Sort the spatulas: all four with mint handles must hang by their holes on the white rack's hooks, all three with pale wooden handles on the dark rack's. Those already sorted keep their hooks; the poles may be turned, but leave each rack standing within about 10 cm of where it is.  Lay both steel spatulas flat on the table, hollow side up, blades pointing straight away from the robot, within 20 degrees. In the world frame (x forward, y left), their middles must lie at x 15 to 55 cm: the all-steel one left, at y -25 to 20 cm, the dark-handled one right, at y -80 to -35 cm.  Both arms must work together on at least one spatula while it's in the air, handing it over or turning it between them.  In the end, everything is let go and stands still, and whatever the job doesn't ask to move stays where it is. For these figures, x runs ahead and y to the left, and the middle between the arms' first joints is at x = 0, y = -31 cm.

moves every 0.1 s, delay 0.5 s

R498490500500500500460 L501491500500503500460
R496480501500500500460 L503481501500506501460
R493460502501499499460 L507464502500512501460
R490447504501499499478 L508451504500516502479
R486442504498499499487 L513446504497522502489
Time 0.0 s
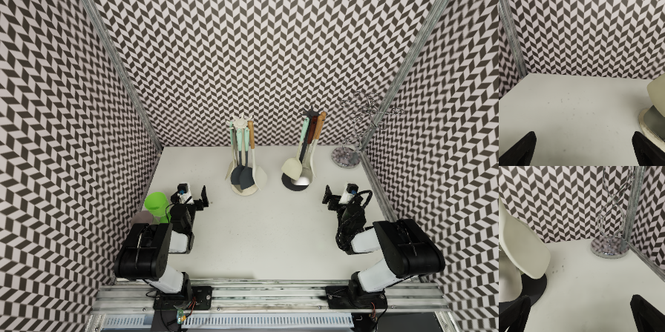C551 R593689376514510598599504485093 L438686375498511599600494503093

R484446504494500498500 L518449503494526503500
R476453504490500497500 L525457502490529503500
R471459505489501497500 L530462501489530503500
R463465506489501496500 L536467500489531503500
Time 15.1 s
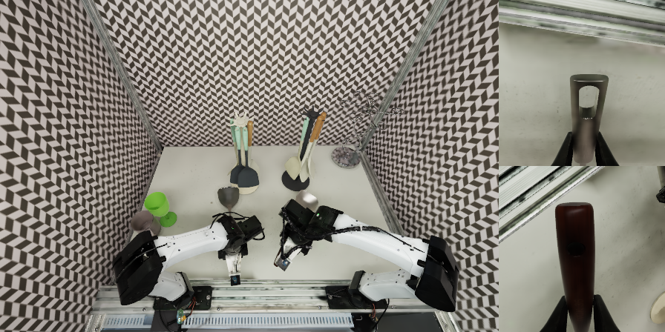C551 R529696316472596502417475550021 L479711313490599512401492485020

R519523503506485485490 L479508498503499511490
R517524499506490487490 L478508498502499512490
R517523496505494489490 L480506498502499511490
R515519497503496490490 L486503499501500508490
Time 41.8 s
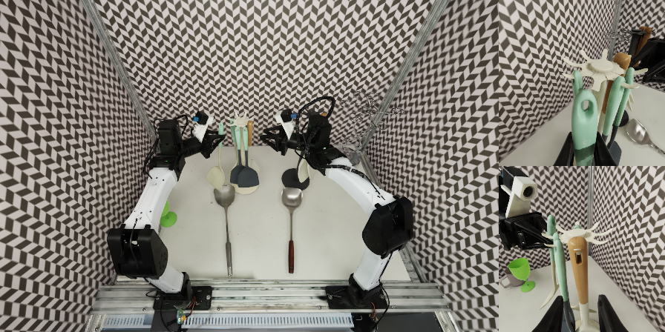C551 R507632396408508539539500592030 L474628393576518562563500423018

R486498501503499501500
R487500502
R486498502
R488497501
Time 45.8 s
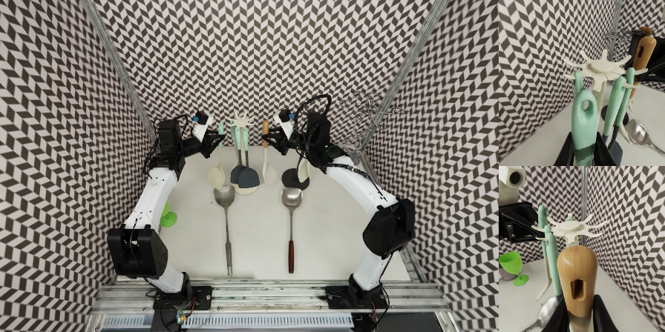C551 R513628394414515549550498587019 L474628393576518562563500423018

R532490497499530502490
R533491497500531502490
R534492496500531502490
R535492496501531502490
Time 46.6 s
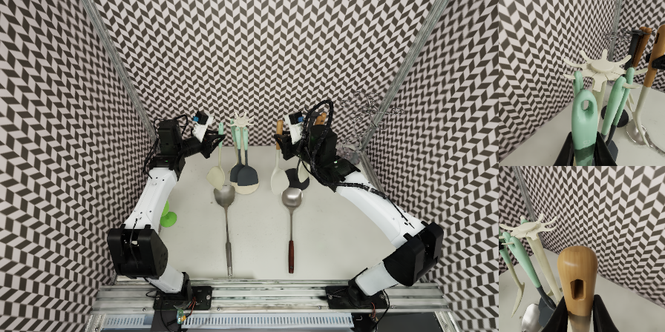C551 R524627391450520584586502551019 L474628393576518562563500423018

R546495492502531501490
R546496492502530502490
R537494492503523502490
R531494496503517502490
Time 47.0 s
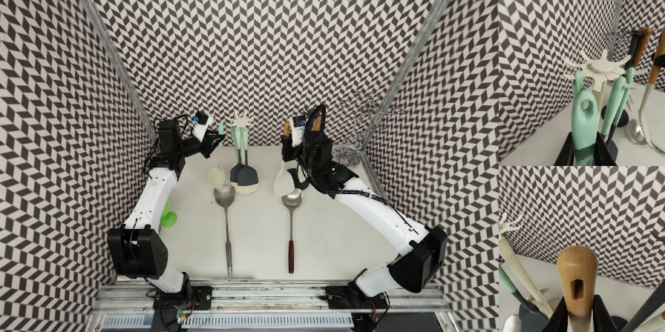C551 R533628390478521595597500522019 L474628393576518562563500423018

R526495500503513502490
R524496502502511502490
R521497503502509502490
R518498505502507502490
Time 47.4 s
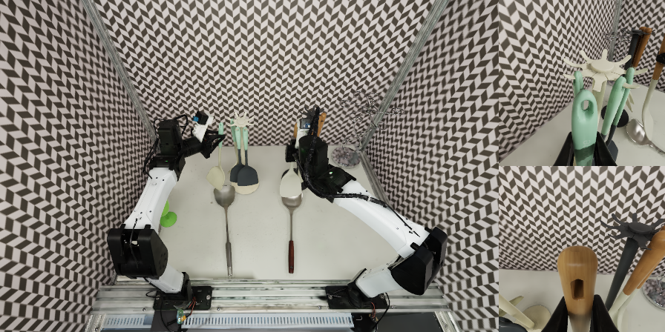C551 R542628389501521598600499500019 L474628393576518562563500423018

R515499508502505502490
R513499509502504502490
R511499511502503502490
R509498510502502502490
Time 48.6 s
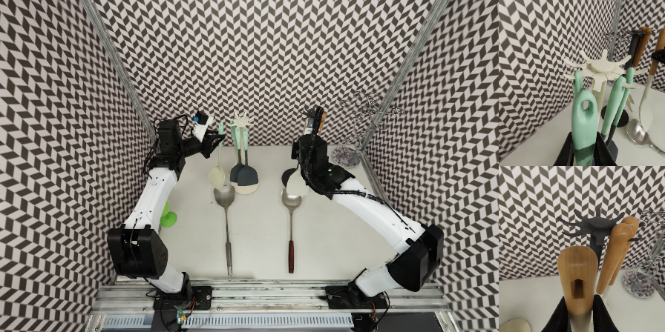C551 R550631392514521597599497487019 L474628393576518562563500423018

R501497499
R501498499
R501498499
R501498499
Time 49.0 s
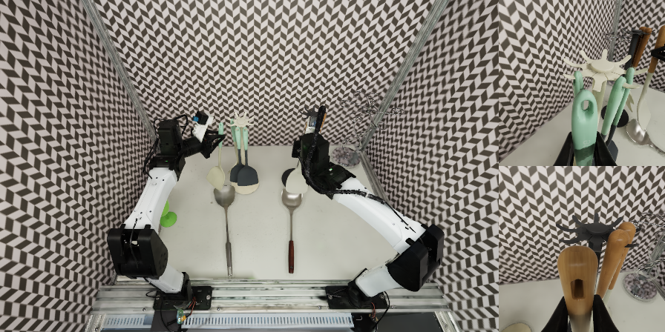C551 R550629393513519597599500487019 L474628393576518562563500423018

R501498498
R501498499
R501498499
R501498499
R501498499
R501498499
R503498501 L504500501
R506498503 L507500501
R508499505 L508500502
R508499505 L506500504
R504499503 L503499506
R500498501 L502499507501497500490
R498498502 L503498506501497500490
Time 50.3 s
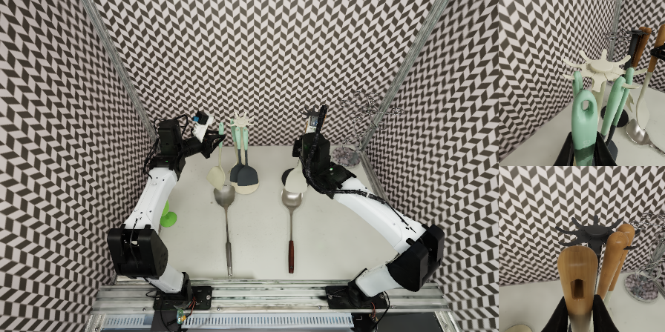C551 R551629394513518597599501486019 L475628392577518561562500422018

R499498504 L503498506501497500490
R500499506 L501498506500497500490
R500499507 L498499506500497500490
R499499508 L497499505500497500490
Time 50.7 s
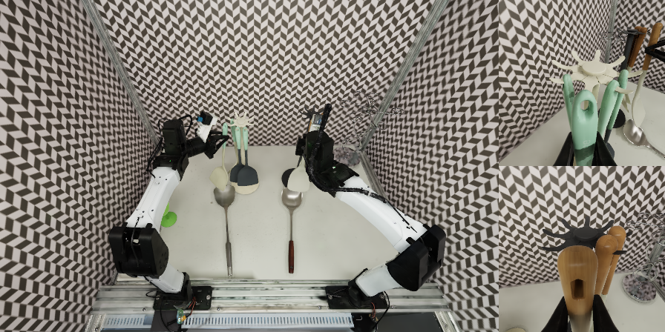C551 R553629395514519597599501486019 L478629393578518560561499421018

R498499509 L497499504
R497499509 L498499504
R496501508 L497499504
R495504507 L498499503
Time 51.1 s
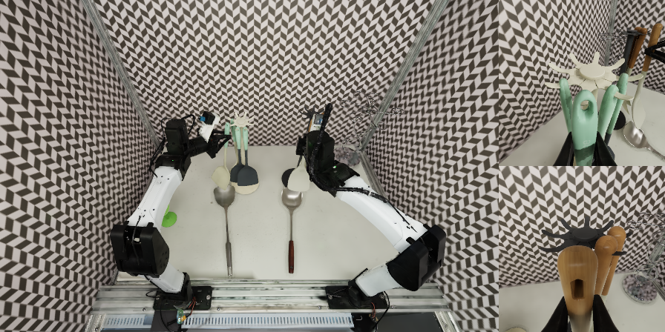C551 R554629396514519597599501486019 L479628393578518560561500421018

R495506507 L498499502
R495506507
R495505506
R497502503
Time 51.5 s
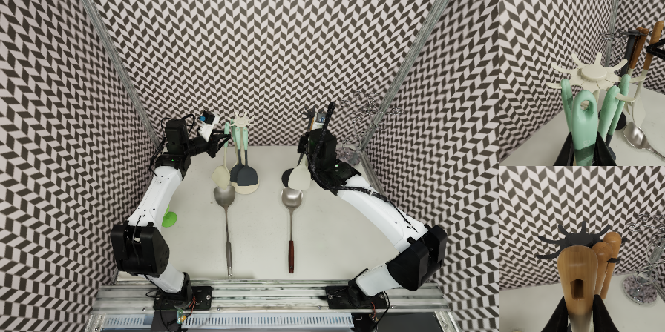C551 R555627396513518598599503486019 L479629394577518561562499422018

R499498501
R499498500
hold
hold
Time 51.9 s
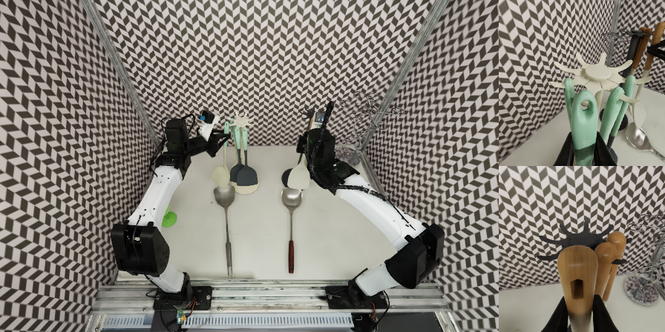C551 R554629398513519597599502486019 L479629394577518562563499422018

hold
hold
R500501500 L500499499
hold
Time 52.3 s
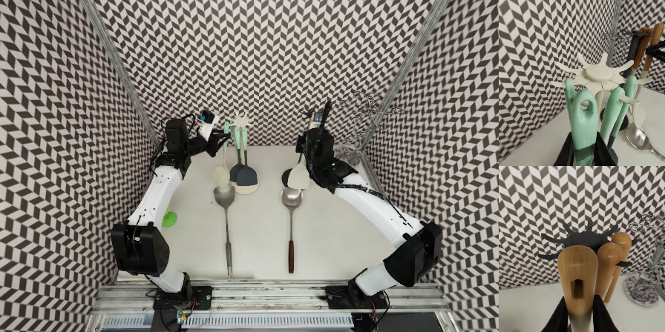C551 R554628398513518597599501487019 L479629394576518562563499422018

R501501500 L501499499501499500490
R501502500 L501500498
R502502500500499500490 L501500498
R502503500 L502500497500499500490
R503504500499498499490 L503500496
R503505499 L504501496500499500490
R503506499 L504501495
R503506498 L503500494
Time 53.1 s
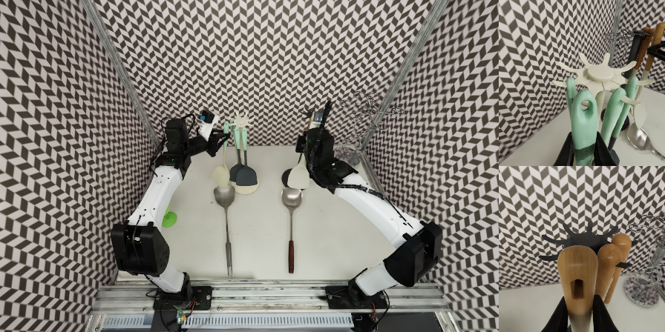C551 R554628398513518598599501487019 L479628395576518563564500423018

R504506498499499500490 L502499494500499500490
R504507498 L502500494
R504505497 L502500494
R503501496 L501499494
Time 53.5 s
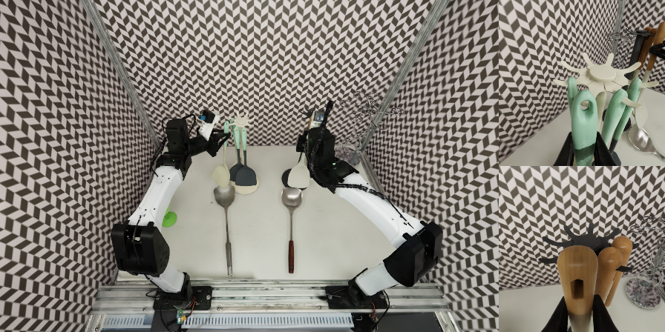C551 R554628399512518598599501488019 L479629395575518564565500424018

R503499496 L501500497
R503499496 L501500498
R503498497
R503498498
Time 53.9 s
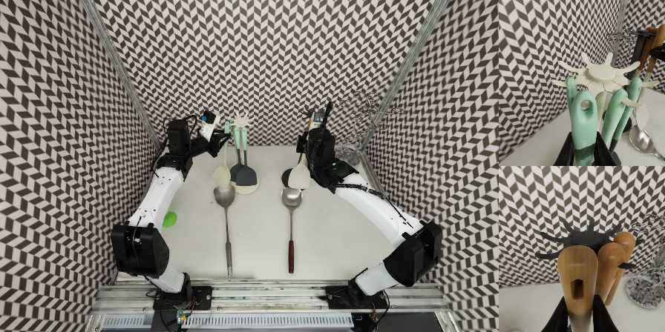C551 R554630399511519598599501489019 L479629394574518565566500425018

R503498498
R502499499
hold
hold
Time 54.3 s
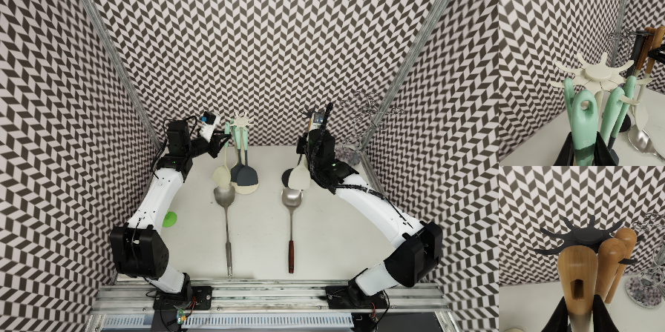C551 R554630398510519598599501490019 L480629394574518565566500425018

hold
R501500501500502500490 L500500500500502500490
R501500503500504500490 L500500500500504501490
R502501505501506500490 L500500500499506501490
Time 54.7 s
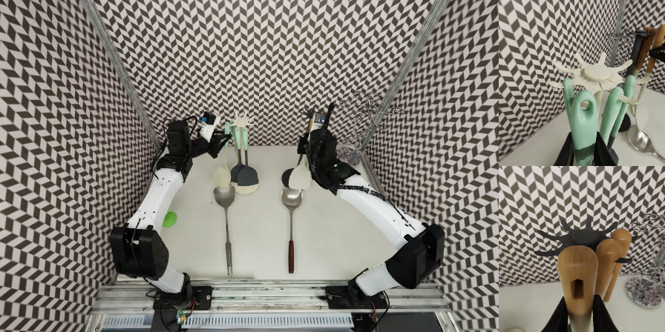C551 R554630398510518598599501490019 L480629394574518565566500425018

R502501507501508500490 L500500500499508502490
R501503511502508500490 L499500502499509502490
R501505515503508500490 L499501505500510502490
R499504514504507500490 L498501506501510502490
R499501513505506500490 L498501506501510502490
R498500509504504500490 L499501506501510502490
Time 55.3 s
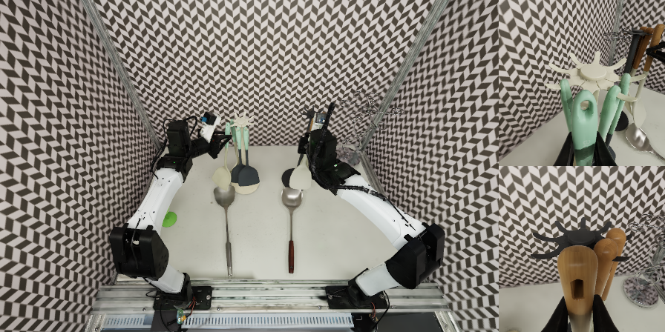C551 R556630398515518597599500485019 L481629392577520561563499422018

R498500506502503500490 L500501506501511502490
R497502505 L501502506502511501490
R497504504 L502502506502510500490
R496504505 L503504507503508497490
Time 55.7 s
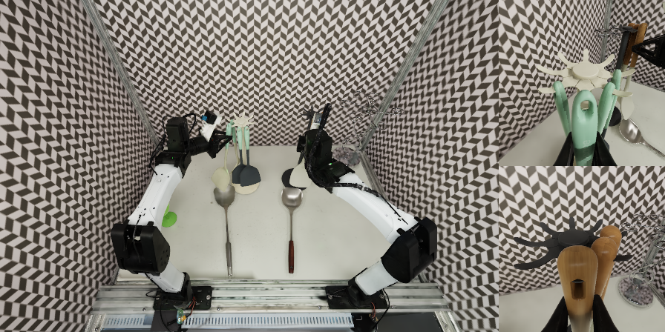C551 R557631401521515597598501479019 L481629392581522554556499417018

R496504505 L504503508503507495490
R496503504 L503501508504505495490
R496500502 L503502509504504494490
R496498500 L503503510505503493490
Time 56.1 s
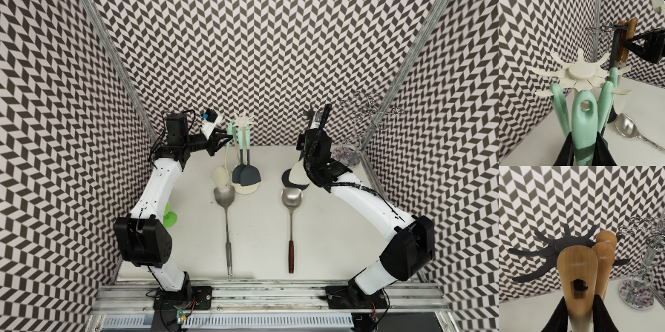C551 R558630402522513597597502477019 L482629393585522547549500413018

R496498500 L504503510505503493490
R496499500 L504502510504502493490
R496499500 L503502508503502495490
R497500500 L502502507502502497490
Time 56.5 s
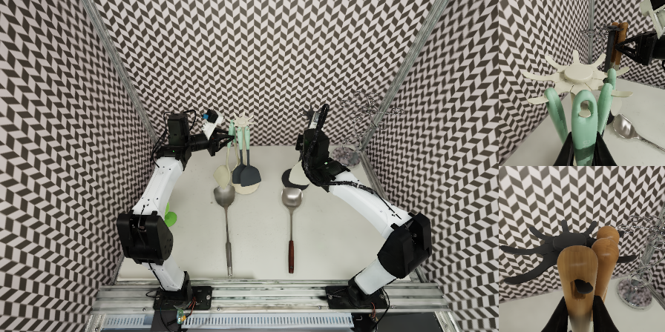C551 R558631403524514596597501476019 L483630393587519545546500411018

R498500500 L501502507502502498490
L501502507
L501502507
L500502506
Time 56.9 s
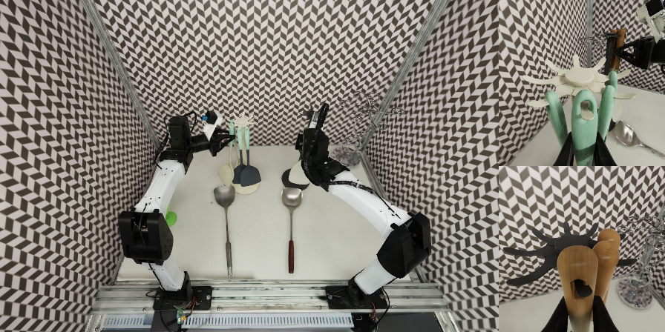C551 R557631403524513596597501476019 L484630394589512545545500411018

L499502504
L498502503
L498502502
L498502502
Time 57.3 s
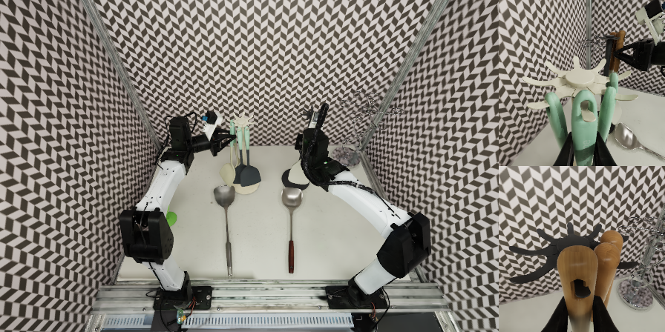C551 R557631403524513596597501476019 L484630395589510543544501410018

L498502502
L498502502
L498502502
L498502502
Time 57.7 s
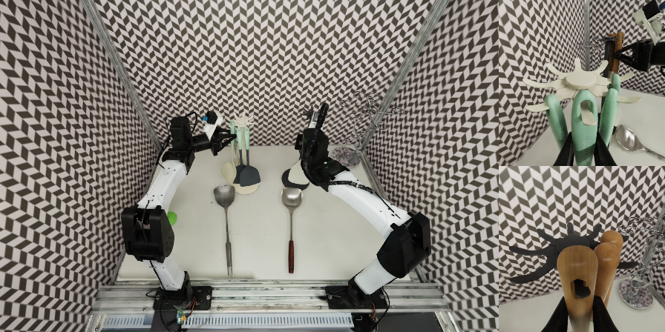C551 R557631403524513596597501476019 L485630395590509543543502410018

L499502501
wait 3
R500501500500500500514 L500501500499499500514
R500501500500500500510 L500501500499499500512
R500501500500500500508 L499501500499499500510
R502501500 L499501500
R502501500
R502501500
R502501500
R502501500
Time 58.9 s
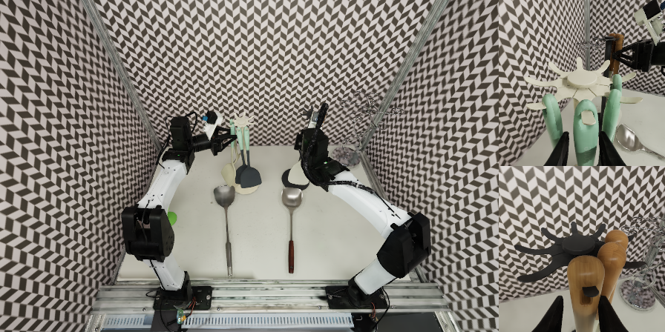C551 R556631403522513597598501478029 L484630396590509543543502410029

R501501493 L494500496
R499501487 L488500493
R497500477 L480499488
R495498469 L473497484
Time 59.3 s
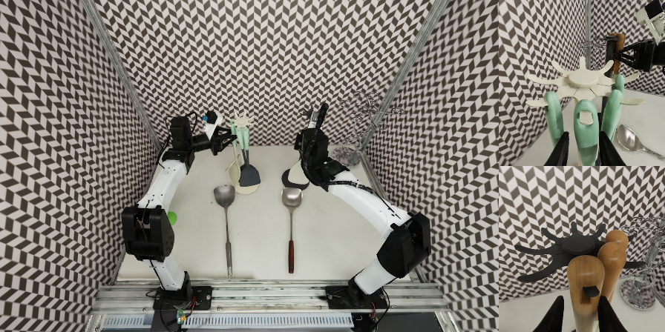C551 R556631403522513597598501478029 L484630396590510543544501410029

R494489462 L468488479
R495486461 L469483476502503500500
R499492469 L479485478502504500500
R501497474497503499500 L484485479502505500500
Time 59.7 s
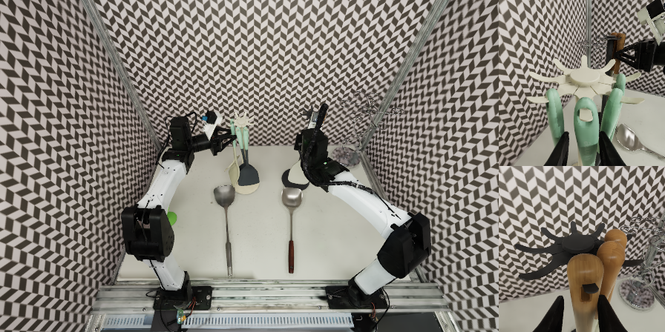C551 R555631401522513597597500477029 L482631396589510544544500410029

R502502478496503498500 L488485480502505500500
R500502478496502498500 L487483481502504501500
R500499479497502499500 L487481482503504501500
R502498483 L492482483504504501500
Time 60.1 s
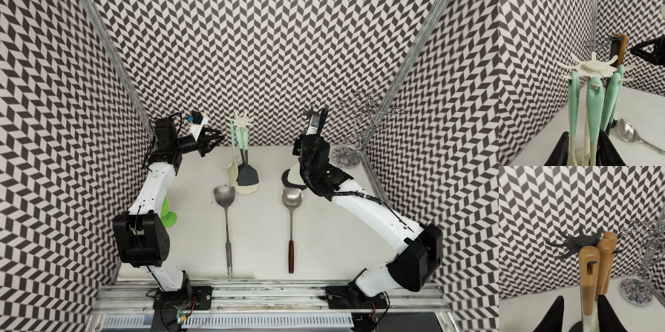C551 R552623390521510597598503479029 L471628392588510547547499412029

R503498485 L494486484504504500500
R503498487 L495489485503504500500
R503496487 L495488486503504500500
R503493487 L494488487503504500500
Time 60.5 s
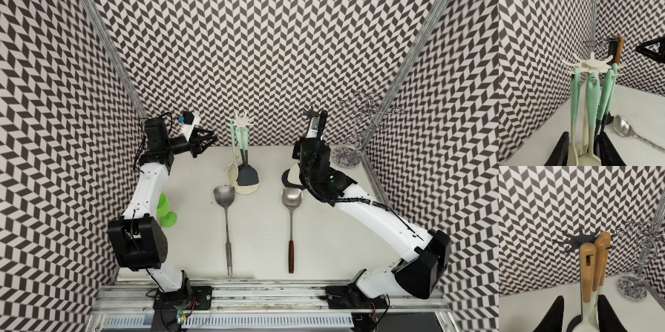C551 R551623385521511597598501478029 L466625390588511546547498412029

R502492486 L494486487504503500500
R502493488 L496487488504503500500
R503495490 L498489489504503500500
R504497493 L500489489504504501500
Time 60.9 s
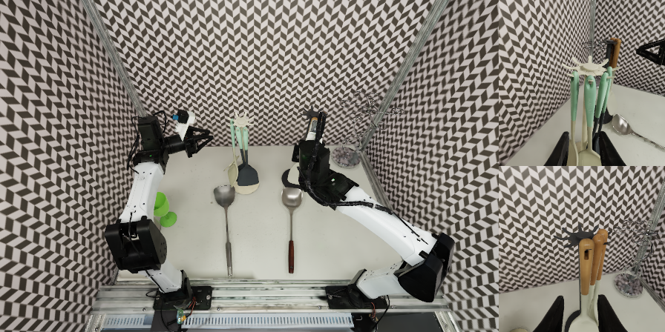C551 R550623382522512597597500478029 L464624388588511546546497411029

R504498494 L501490490504503501500
R503498494 L501490490504503500500
R503497494 L501493491503503500500
R503497495 L501493492503503500500
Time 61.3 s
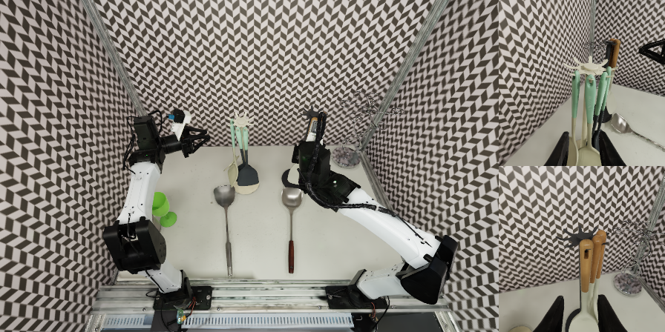C551 R550621380522512597597500477029 L462623387588511546546497411029

R502498497 L501494493503502500500
L500496495
R499502500 L500498497
R499502501
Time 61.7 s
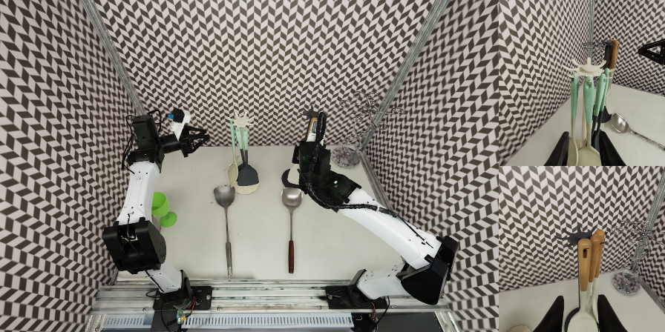C551 R550621379523512597597500477029 L462622386589511545545498411029

R499502501 L500503501
L500503502
L500503502
L500502502
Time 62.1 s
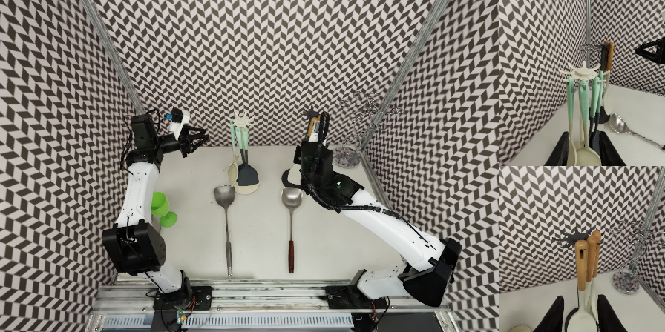C551 R551620378523512596597501476029 L462619384590509543544501410029

L500502502
L500502501
L500502501
L500502501
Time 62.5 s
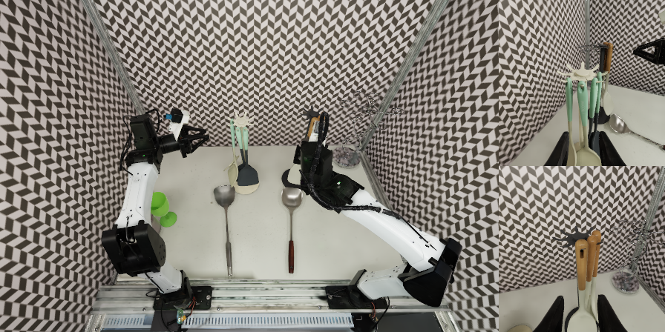C551 R551620378523512596597501476029 L462619384590509543543501410029

hold
hold
hold
hold
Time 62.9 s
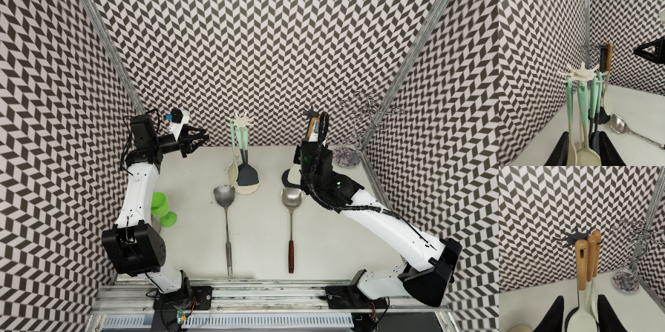C551 R551620378523512596597501476029 L462620384590509543543501410029

hold
hold
hold
hold
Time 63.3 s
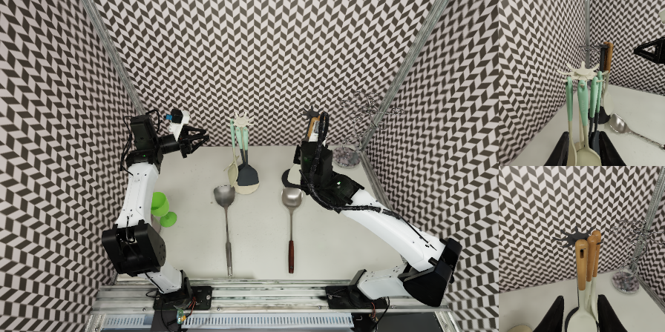C551 R551620378523512596597501476029 L462620384590509543543501410029

hold
hold
hold
hold
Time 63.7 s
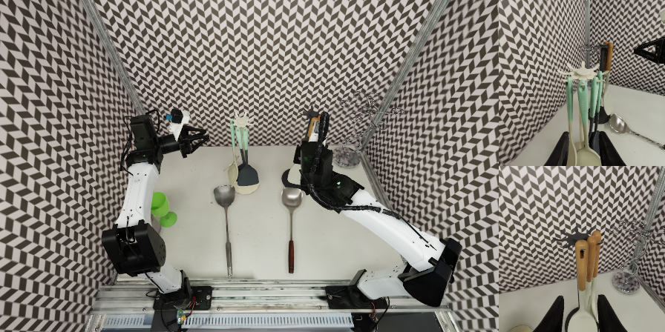C551 R551620378523512596597501476029 L462620384590509544544501410029

done
